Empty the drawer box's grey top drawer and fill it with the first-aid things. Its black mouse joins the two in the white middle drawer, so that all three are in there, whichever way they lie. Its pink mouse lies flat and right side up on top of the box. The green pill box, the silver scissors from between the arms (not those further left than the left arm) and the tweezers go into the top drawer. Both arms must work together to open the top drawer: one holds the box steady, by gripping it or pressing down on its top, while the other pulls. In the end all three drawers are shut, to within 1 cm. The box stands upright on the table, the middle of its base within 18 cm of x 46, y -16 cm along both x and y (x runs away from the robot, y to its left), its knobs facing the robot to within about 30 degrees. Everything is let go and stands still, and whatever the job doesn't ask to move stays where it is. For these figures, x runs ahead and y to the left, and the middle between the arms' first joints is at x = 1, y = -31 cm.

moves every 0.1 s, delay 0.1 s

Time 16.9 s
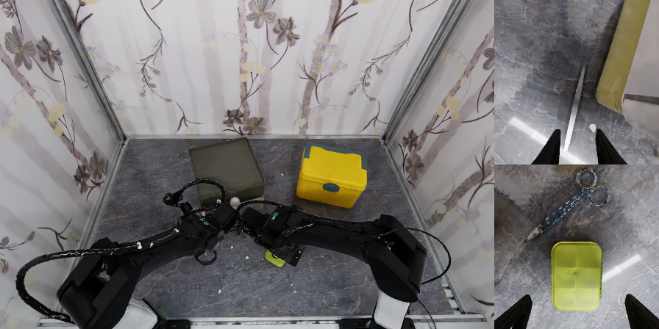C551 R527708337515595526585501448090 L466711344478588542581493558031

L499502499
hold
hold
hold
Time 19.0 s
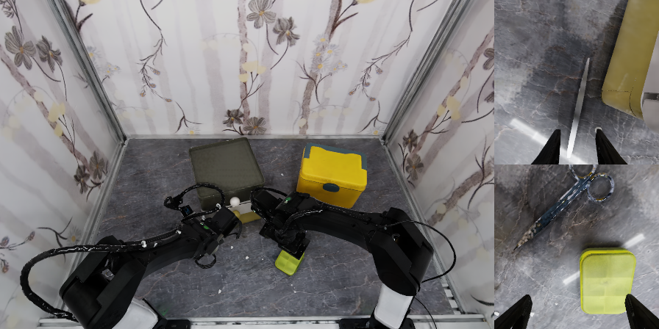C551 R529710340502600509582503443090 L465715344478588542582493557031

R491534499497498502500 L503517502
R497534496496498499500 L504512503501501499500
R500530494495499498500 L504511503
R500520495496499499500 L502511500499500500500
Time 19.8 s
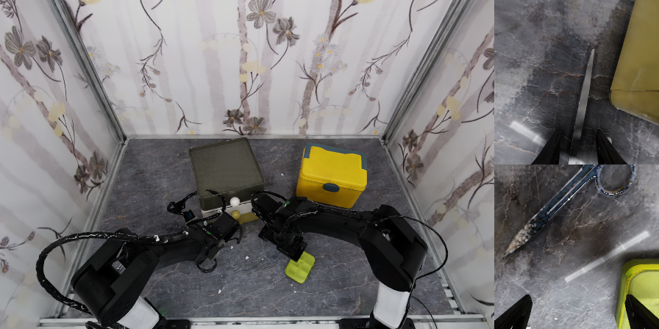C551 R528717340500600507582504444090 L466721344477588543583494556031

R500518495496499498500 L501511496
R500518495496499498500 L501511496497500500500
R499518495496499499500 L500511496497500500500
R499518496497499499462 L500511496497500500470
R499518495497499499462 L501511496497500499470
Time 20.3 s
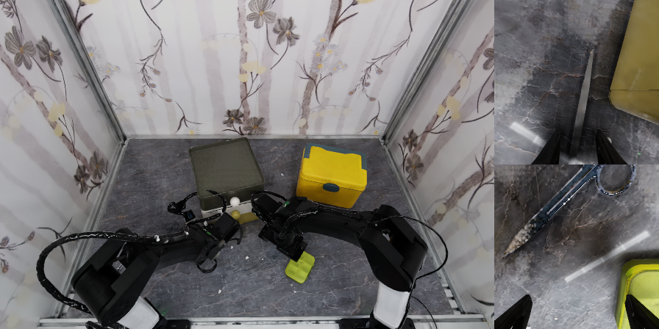C551 R529717339501600506583503444081 L465721344477587543583495556022

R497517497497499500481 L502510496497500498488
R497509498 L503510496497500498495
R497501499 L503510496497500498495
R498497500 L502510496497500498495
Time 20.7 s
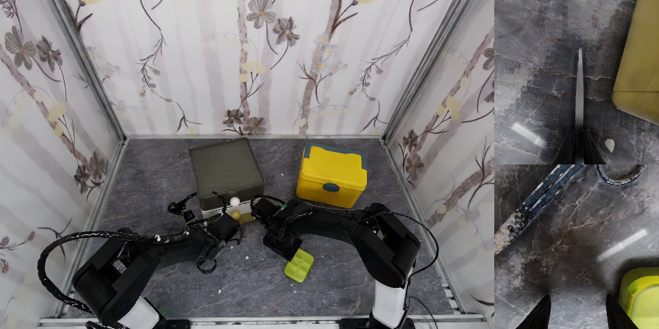C551 R529722339501600504583501444052 L465722344476587543583496556006

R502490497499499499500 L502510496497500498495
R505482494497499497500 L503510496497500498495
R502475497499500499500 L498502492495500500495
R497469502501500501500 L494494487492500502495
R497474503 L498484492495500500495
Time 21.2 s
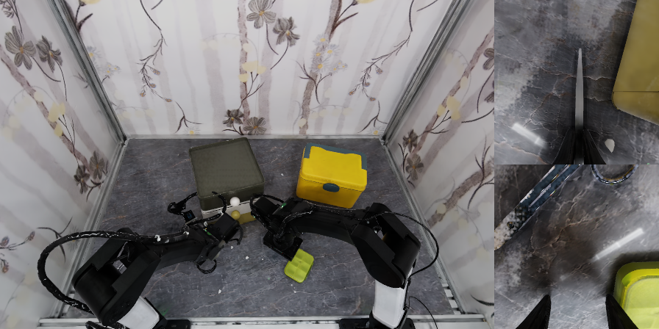C551 R529720338503600502583499444052 L465722343476587543583496556006

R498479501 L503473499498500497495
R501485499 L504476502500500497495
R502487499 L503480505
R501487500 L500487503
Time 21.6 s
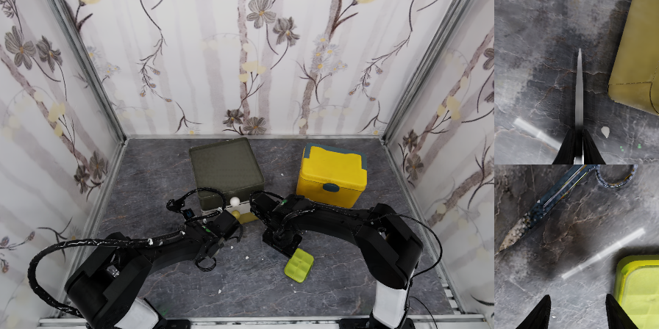C551 R528717339502600503583500444052 L466718342478589540583496555006

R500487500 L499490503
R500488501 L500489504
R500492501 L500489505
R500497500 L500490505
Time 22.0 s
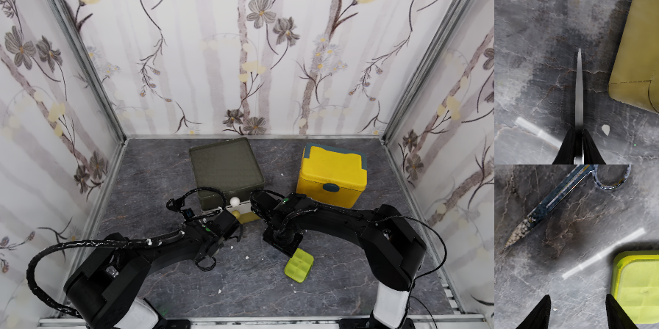C551 R528714339501600503583501444052 L466717342478589539583496555006

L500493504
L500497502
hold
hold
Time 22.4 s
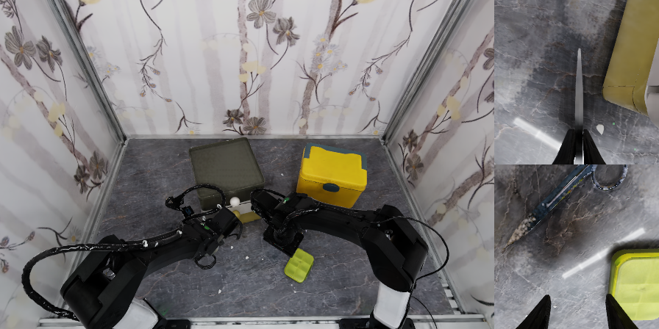C551 R528714339501600503583501444052 L466715343478589541583495556006

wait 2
R496498503503490502500 L501499503500512501495
R493495506504480504500 L501499504499525501495
R488486509509465508500 L490500498499542502495
R485478511514454511500 L480503491498555502495
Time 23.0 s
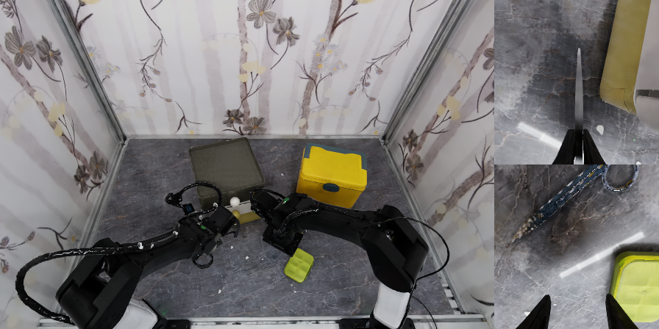C551 R527713339499600505588503453052 L465714344482589543589496546006

R484474510518447512500 L469502490501554502495
R483475510521444511500 L467499494505550500495
R483478509524444509500 L477507500506533498495
R483479509526445507500 L486516504506518497495
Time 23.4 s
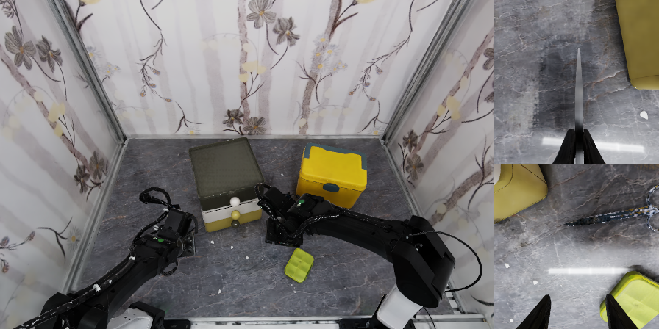C551 R524704341483597517599517500052 L448713340497588547599497511006

R482478510529446506500 L500525499501510497495
R480476512531447506500 L504527495498504497495
R479476512535448504500 L505517497499502497495
R478475513537450503500 L506509501501501497495
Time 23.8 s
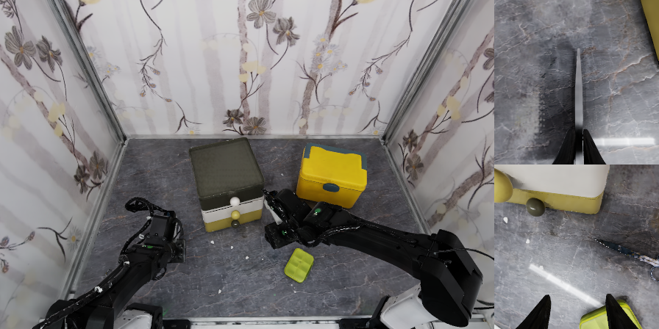C551 R521697342468590528584514552052 L445720338500589545600498503006

R477474513540452502500 L506504502502501497495
R477472514542454502500 L506505501501501497495
R477472514545456500500 L506505500501501497495
R476470514548457500500 L506505500501501497495
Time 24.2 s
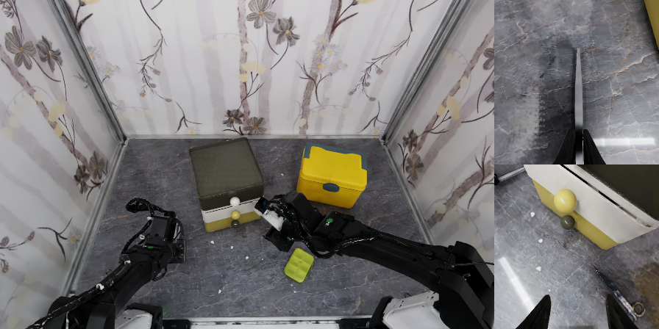C551 R517692344453579539552489585052 L445720338501589545600498503006

R475469514550460499500 L505504500501501497517
R475467514552462498500 L504503500500501498517
R475466513554465497500 L503502499500501498514
R475464512556467497500 L502501500
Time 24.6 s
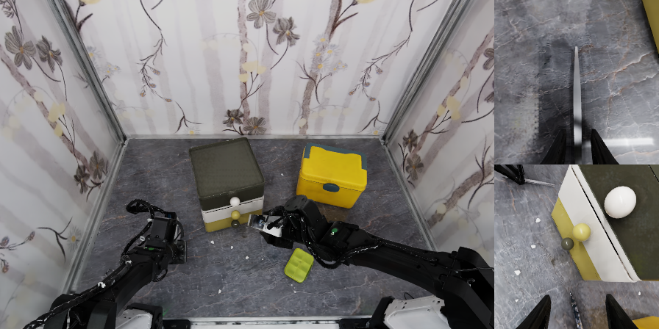C551 R512688346439563548516450585052 L446721339503589546600496502022

R476464511558470496500
R477463511559473496500
R477467509558476494500 L498496488494500501500
R478471507558478493500 L496492477488500502500
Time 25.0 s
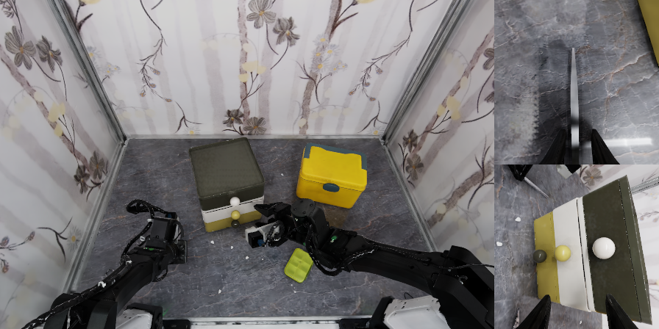C551 R507681349428542556490415552052 L446721339504588547600495501022

R480476505552482493500 L500470485487501503500
R482479503547484493500 L504448498489503503500
R487487501532489496500 L509429516493505503494
R491495498519492498500 L511425520494507503494
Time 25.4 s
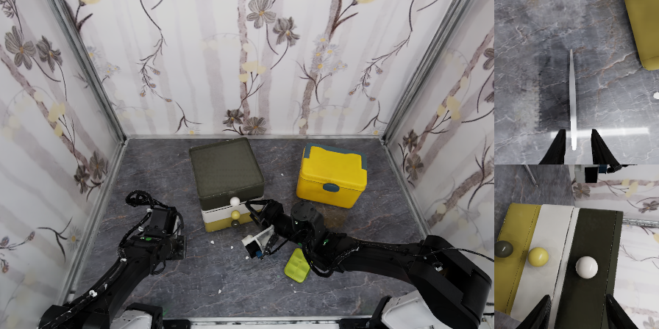C551 R502678352422525558475403508052 L447710339503591541600496500021

R494498496510495500500 L513428516491509504491
R496500496506496502500 L513431512490510504494
R497499496504496502500 L515430509490511505493
R498500496503497503500 L516430507490511505500
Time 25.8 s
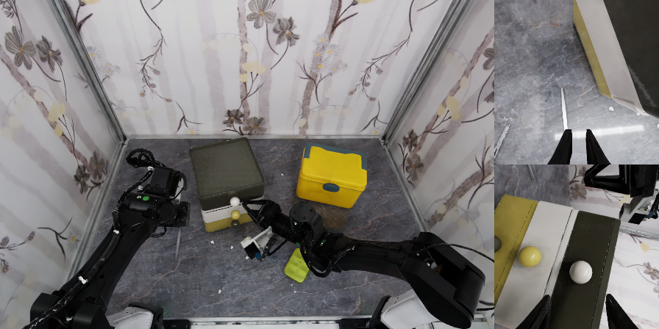C551 R501678352421521557472404498052 L452684352505591541600497493010

R498500496503497503500 L524430514493512505492
R498500496502497503500 L529431521496512504500
R498500497502497502500 L537454534500511503500
R499497498502498502500 L541478544502511502500
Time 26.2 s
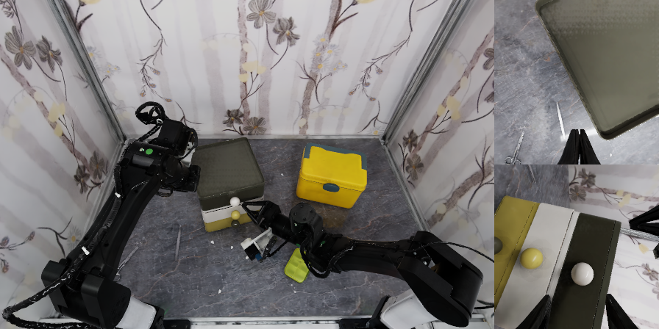C551 R500678351420520556473404496052 L462658364509590543598498482000

R500496499 L533507538500509503500
R500497500 L524520533500508503500
L512520521499505503500
L508515515500504502500
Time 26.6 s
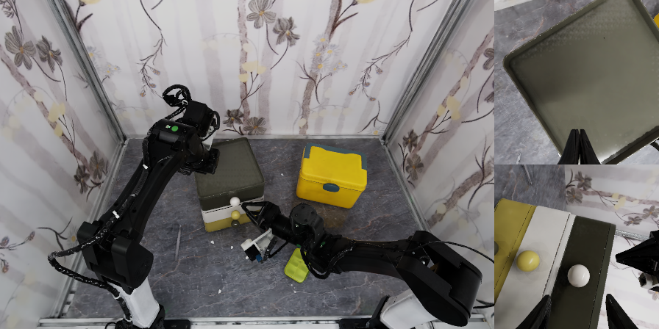C551 R500677351419518555475403494052 L472660376511591541597500474000

L505509509500503502500
L504504505501503501500
L503502502
L503501501
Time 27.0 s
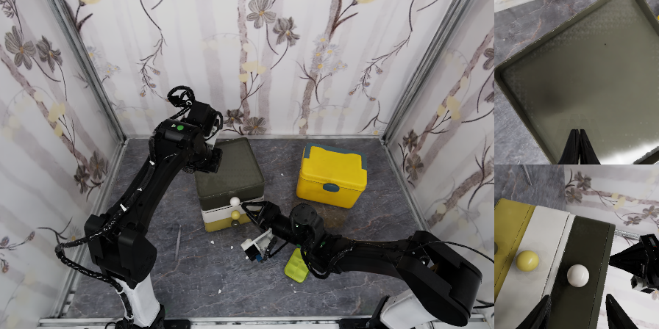C551 R500677351419518555475403494052 L473663379511591540596500473000

L502501500
hold
hold
hold
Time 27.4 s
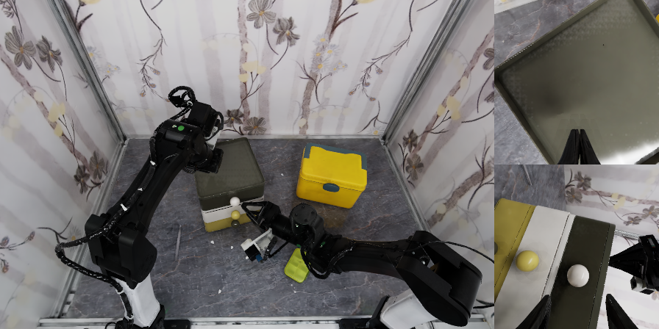C551 R500677351419518555475403494052 L474663379512591541596500472000

hold
hold
hold
R495500507500501501500 L501504503
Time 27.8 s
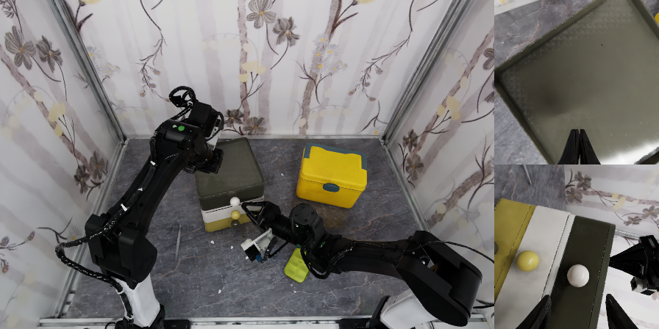C551 R500677351419518555475403494052 L474663379512591541596501471000

R489499513501501502500 L503507506502499500500
R482500518 L503512504
R478495520502501503500 L502516502
R478490518503501504500 L500511501501499500500
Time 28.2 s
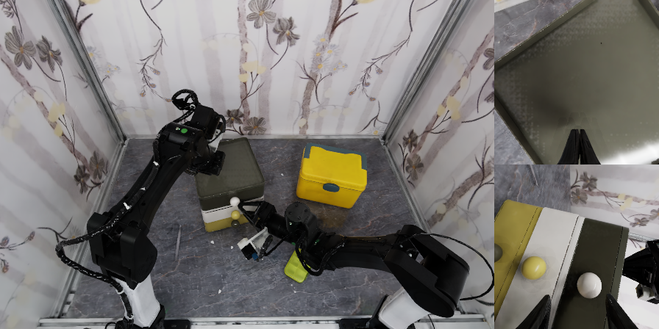C551 R497681353419521555473404496052 L475667379512591540595501470000

R480489516503501504500 L499503501
R486490510503501504500 L498502501
R491491505502500503500 L498504499
R495490502502500503500 L497507497499499500500
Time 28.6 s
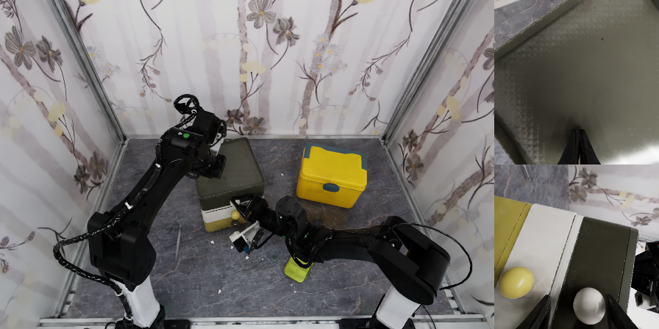C551 R492682358419520556473404496052 L475670379512590541595501469000

R495490501502500503500 L496509496
R495490501502500503500 L496509496497498501500
R495490501502500503500 L496509496497498502500
R496491501502500503464 L496509496496498502500
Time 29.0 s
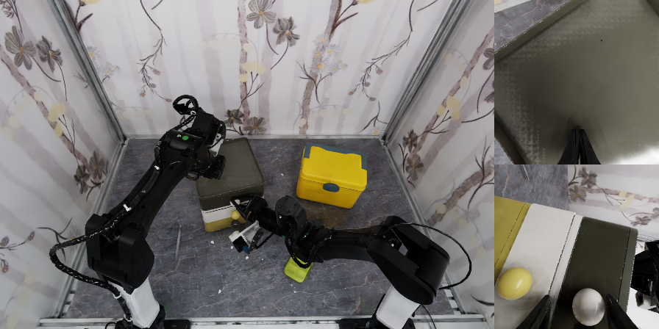C551 R492681358419519556474404495052 L475670379513590543595501469000

R497494501501500502464 L496509496496498502500
R499498501500500501482 L496509496496498502500
R500501501500500500488 L496509496496498502500
R500501501500500500488 L496509496496499501500
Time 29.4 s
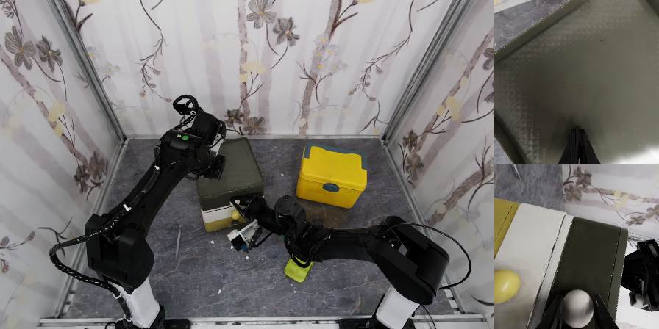C551 R491679358419517556475403493029 L475670379513590543595501469000

R500501501500500500488 L496509496496499501500
L497509496496499501500
L497508496496499501500
R503500495500502501490 L497508496496499501500
R506499490500503501490 L497508496497499501500
R511500477500504501490 L498508496497499501500
R516501463499504501490 L499507497497499501500
R520502454499503500490 L498507497497500501500
R520503453498503499490 L498507497497500501500
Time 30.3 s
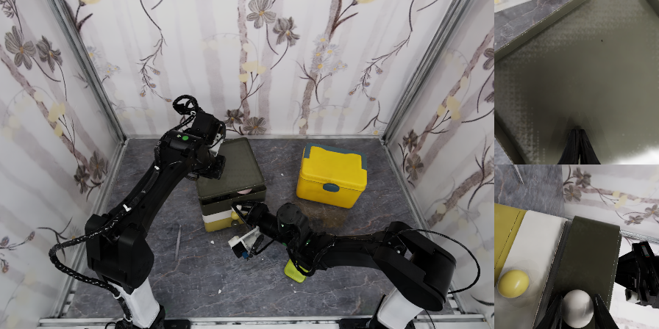C551 R493679351420516558476403493029 L475670379513589543595501470000

R520504454498503499490 L498507497497500502500
R521505455498503499490 L499507497497500502500
R520506455498502498490 L499507497497500501500
R519506457498502498490 L498507497497500501500
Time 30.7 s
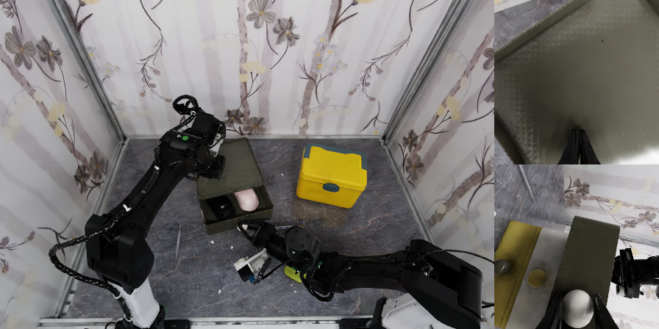C551 R497679337420516558476403493029 L475670379513589543595501470000

R516505463498501499490 L498507497497500501500
R514505469498500499490 L499507497497500501500
R511504478 L499507497497500501500
R509504483499499499490 L499507497497500501500
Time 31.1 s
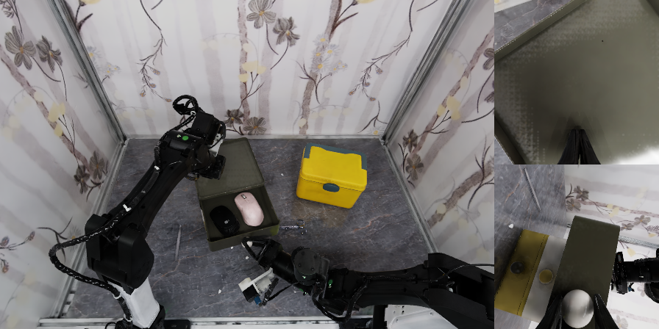C551 R500679326420516558476403493029 L475670379513589543595501470000

R507504487 L498507497497500501500
R506503488499498499490 L498507497497500501500
R506503490 L499507497497500501500
R506503492 L499507497497500501500
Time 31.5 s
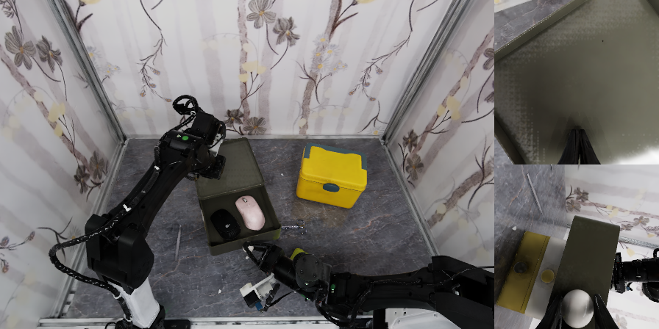C551 R501679323421516558476403494029 L475670379513589543595501470000

R505503493 L499507497497500501500
R505503493 L499508497497500501500
R505503493 L499507497497500501500
R505503493 L499507497497500501500
R505504494 L499507497497500501500
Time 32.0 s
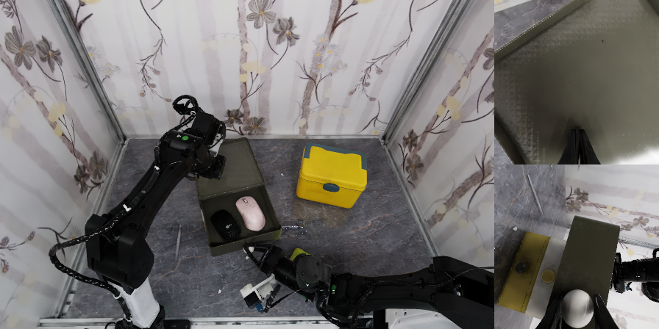C551 R501679323420516558476403494029 L475670379513589543595500470000

R503503496 L499507497497500502500
R501503498 L498507497497500502500
R501503499 L498507497497500502500
R500503499 L497507497497500502500
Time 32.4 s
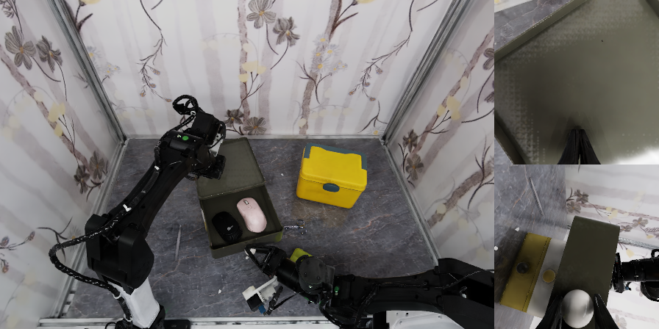C551 R502679322420516557476403493029 L475670380513589543595500470000

R500503499 L497507497497500502500
R500503499 L497507497497500502500
R500503499 L498507497497500502500
R500503499 L498507497497500502500
R500503499 L498507497497500502500
R500503499 L497507497497500502500
R500503499 L497507497497500502500
R500503499 L497507497497500502500
R500503499499499500532 L494502491494497502500
R500503499499499499532 L491497485491494503500
R500501501500500500522 L497488475489481501514
R500495504 L504479465489470499509
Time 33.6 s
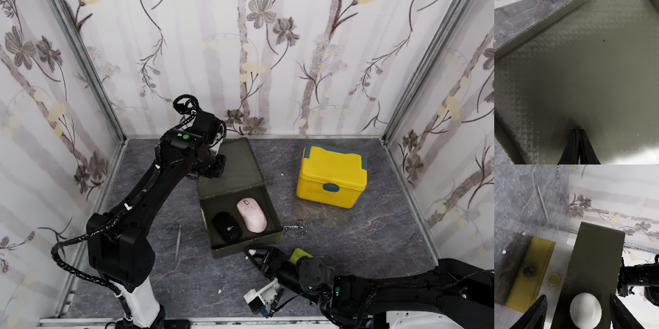C551 R502681320418519555474404495060 L475670379512591541596499474001

R500493505502503502500 L521474454493457495540
R500493505502503502500 L536468451499449491533
R509503500500503497500 L546469458507451488540
R519514495498503492500 L548472466513455486526
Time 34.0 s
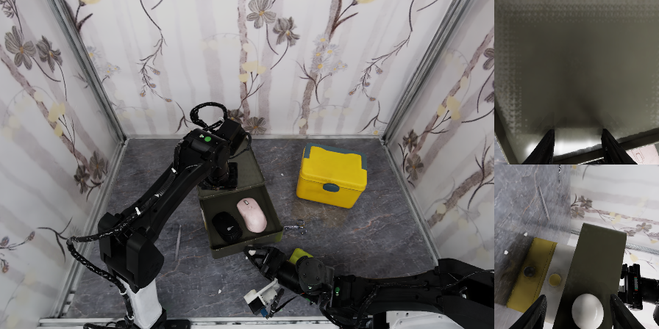C551 R503681320419520555474404495061 L485668364500596530600498507048

R538529484491501482500 L541483473513466486516
R554545474485498474500 L535490477511475488500
R571542478471499471500 L523492487510484491500
R583540483460500468500 L517489493510491493500
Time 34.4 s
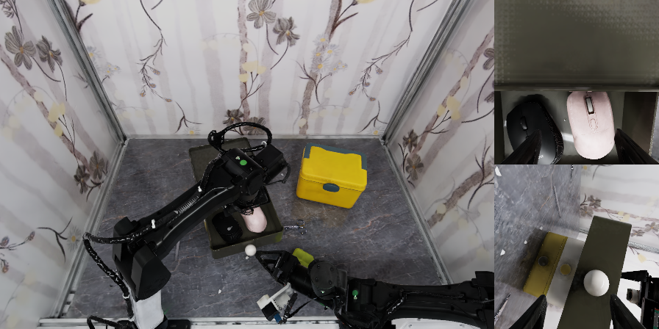C551 R513683316421530553466406501061 L499670351495595531594494534068

R582524498454505474491 L512485501510495493500
R576503502452507482491 L508481507510497493500
R569500512452512490489 L508477510511499492500
R558506517454514496494 L507476511511499493500
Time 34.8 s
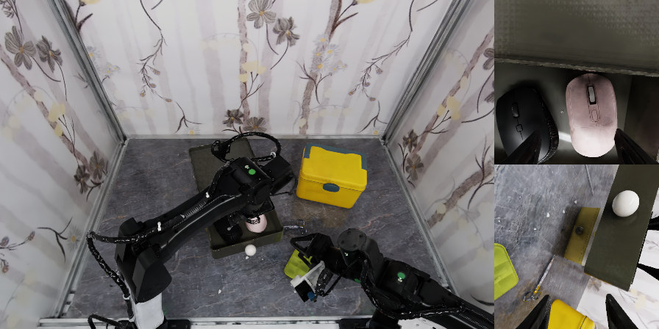C551 R537680326435557551456418537051 L500673348492595531592495539068

R545527529454520498491 L506476510510499493500
R533537539455525501494 L506475510510500493500
R508547540455527504493 L506476509509500493500
R491549541456531507500 L505477506508500493500
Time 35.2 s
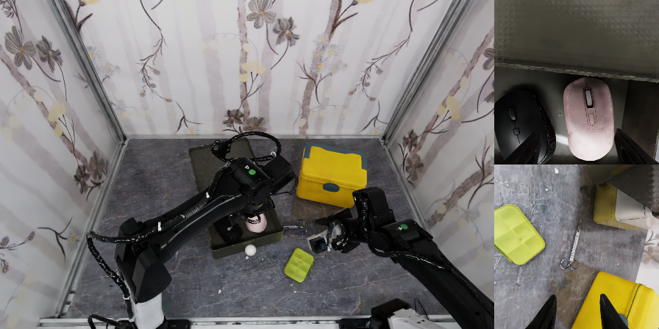C551 R553688342452580536472447580040 L501673349493594534592493540068

R474544533461528507500 L504482504506500495500
R465534529467525507500 L502490501503500497500
R463522522474519507500
R465516517479515506500 L500504500
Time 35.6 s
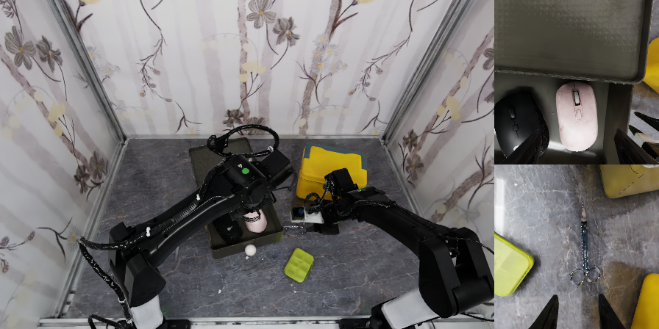C551 R547705354458590513497484599037 L502666350498591540591485539068

R473510511484509505500 L500504500
R477508508488504504500 L500504500
R485504502492502503500 L500504499
R491501497493500502500 L500504499
